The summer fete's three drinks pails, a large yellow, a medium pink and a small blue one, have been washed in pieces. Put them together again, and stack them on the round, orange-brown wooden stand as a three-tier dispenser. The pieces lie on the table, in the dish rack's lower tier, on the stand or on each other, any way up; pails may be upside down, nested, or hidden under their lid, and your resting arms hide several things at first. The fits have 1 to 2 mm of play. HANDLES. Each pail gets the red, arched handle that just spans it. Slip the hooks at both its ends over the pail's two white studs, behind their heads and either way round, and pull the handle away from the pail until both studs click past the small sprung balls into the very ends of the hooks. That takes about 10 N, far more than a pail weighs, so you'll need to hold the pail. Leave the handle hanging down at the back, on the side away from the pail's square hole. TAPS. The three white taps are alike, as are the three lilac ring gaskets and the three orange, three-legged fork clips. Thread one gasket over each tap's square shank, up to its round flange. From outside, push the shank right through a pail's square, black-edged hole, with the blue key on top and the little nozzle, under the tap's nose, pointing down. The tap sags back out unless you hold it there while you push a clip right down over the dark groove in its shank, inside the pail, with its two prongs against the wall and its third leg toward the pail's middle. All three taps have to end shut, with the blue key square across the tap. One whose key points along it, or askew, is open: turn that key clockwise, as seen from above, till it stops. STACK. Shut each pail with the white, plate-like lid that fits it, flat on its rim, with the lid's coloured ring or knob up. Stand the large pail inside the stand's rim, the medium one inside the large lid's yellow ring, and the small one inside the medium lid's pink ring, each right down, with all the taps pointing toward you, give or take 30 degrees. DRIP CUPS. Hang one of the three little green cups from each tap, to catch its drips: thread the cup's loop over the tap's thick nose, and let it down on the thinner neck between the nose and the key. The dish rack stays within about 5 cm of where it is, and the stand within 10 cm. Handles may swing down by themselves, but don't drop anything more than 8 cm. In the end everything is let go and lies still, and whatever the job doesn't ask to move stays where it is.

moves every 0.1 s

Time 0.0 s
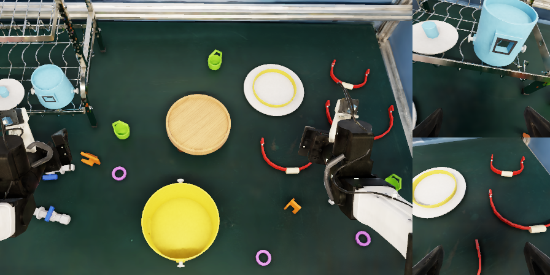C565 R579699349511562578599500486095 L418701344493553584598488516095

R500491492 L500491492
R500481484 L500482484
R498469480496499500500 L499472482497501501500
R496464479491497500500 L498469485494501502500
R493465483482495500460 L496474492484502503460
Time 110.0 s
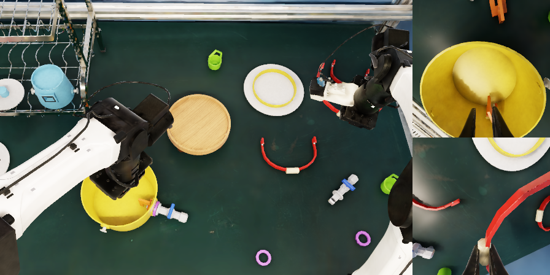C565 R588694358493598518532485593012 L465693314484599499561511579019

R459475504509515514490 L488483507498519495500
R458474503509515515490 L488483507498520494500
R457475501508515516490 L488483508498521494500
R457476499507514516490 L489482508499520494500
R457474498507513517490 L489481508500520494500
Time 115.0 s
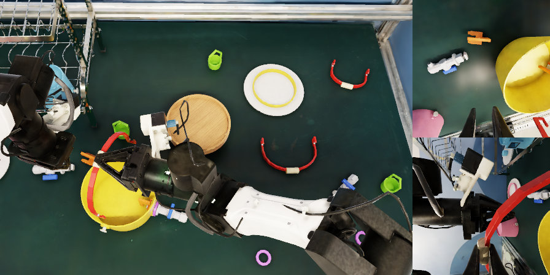C565 R459666317405511528512599501012 L437685321510599496595490470019

R495495496499503512490
R496500495499502510490
R497502495500501508490
R499503496501501507490
R499502497502501506490
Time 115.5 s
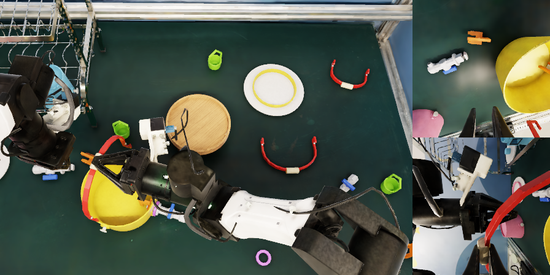C565 R458667316404506529506600498012 L437685321510599496595490470019

R500504497502501506490
R500506497502501505490
R500506496502501505490
R500502496502501505490
R500499496502501505490
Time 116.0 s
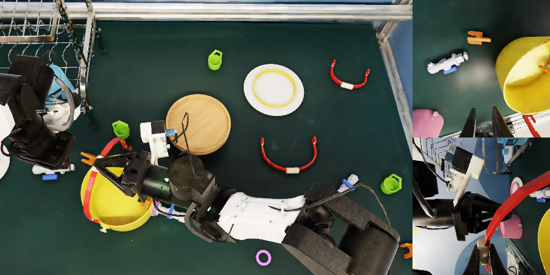C565 R458670316405505529505600498012 L437685321510599496595490470019

R500497496502501505490
R500497497502501504490
R500498496501501504490
R500498497501500503490
R500497499501500503490
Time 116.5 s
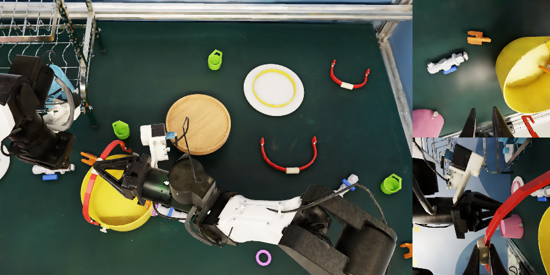C565 R457670315405503530503600498012 L437685321510599496595490470019

R500495500502500503490
R500496500
R500498500
hold
hold
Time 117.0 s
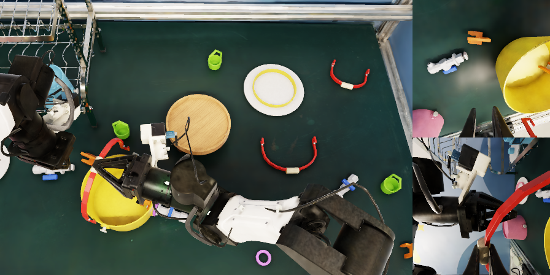C565 R457669315405500530500600500012 L437685321510599496595490470019

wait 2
R500505498
R500508496
R500513496
R500515497
R500515499
R501512500
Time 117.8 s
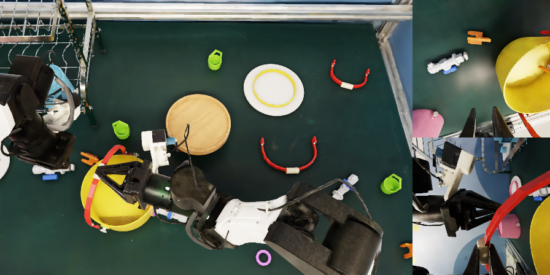C565 R458675314405502530502600499012 L437685321510599496595490470019

R500507500
R500503500
R500501500
R500502500
R500505500
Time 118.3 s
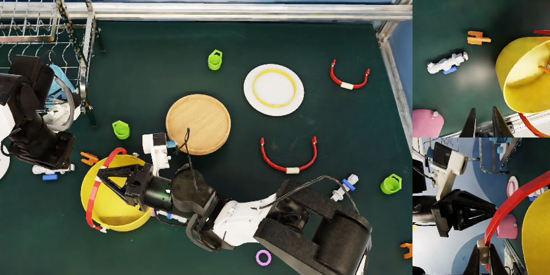C565 R458678314405501530501600499012 L437685321510599496595490470019

R500506500
R500505500
R500502499
hold
R500498500
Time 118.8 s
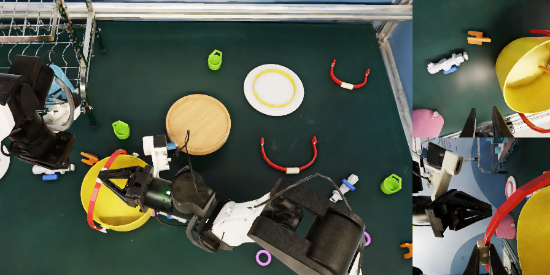C565 R458680314405501530501600499012 L437685321510599496595490470019

hold
hold
hold
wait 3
R501500498500497499490
R502500495500494499490
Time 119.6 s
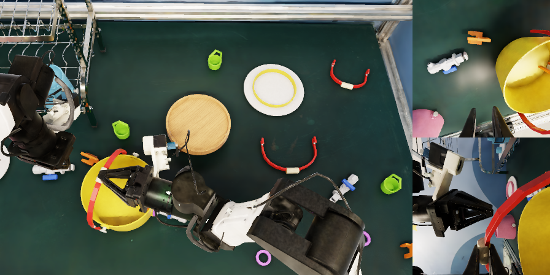C565 R458680314404501529501600500012 L437685321510599496595490470019

R505501494500492499490
R508500493500492499490
R508499496500494499490
R505496497500495500490
R503492499501496501490
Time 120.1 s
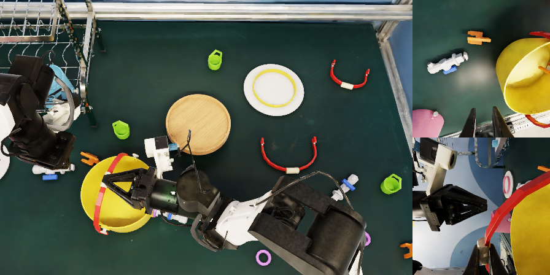C565 R459682313403503524502600499012 L437685321510599496595490470019

R503492502501496501490
R503492502501496501490
R503492502501497501490
R504491502501501501490
R507491502501504501490
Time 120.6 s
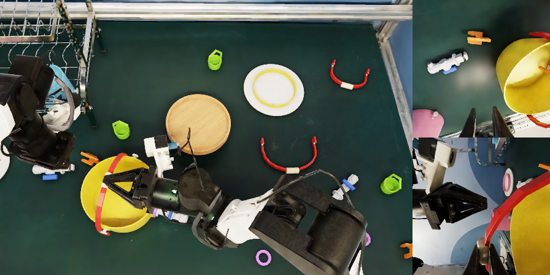C565 R460682312402502522502600499012 L437685321510599496595490470019

R509491501501505501490
R510491501501506501490
R509491500501506501490
R507490497500505501490
R505490497500503500490
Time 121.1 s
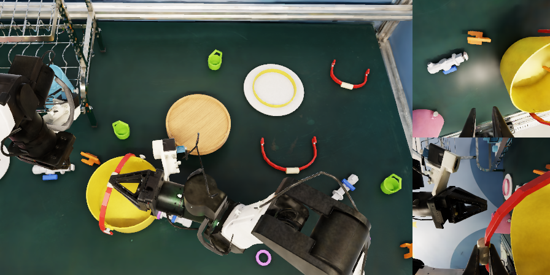C565 R463682312404502528501600499012 L437685321510599496595490470019

R503490498
R501490499
R501491499
R501491499
R500491499
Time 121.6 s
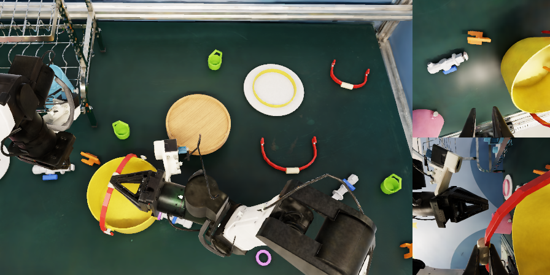C565 R463681312404502529502600499012 L437685321510599496595490470019

R500494500
hold
hold
hold
hold
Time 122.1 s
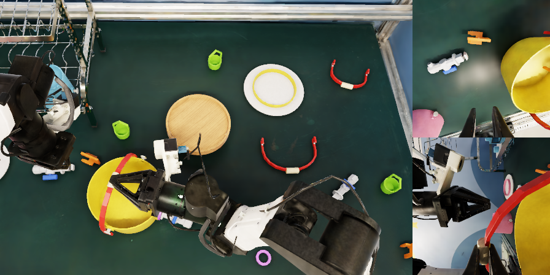C565 R463680312404502529502600499012 L437685321510599496595490470019

hold
R500499500501498502490
R500498500502496502490
R500498500502496502490
R499499499501496502490
R500500501501498502490
R501500504501500502490
